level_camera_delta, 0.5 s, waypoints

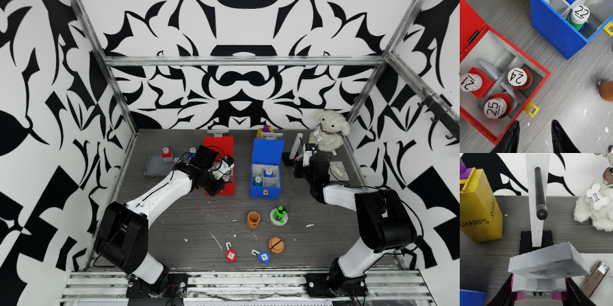R 324 784 589, -2 47 88, 100 0 3, 44. L -33 761 456, 38 86 35, 66 2 -75, 32. Camera 892, 1 78 63, 100 -1 0

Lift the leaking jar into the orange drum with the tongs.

R499494499500502500494 L500500501500500500499
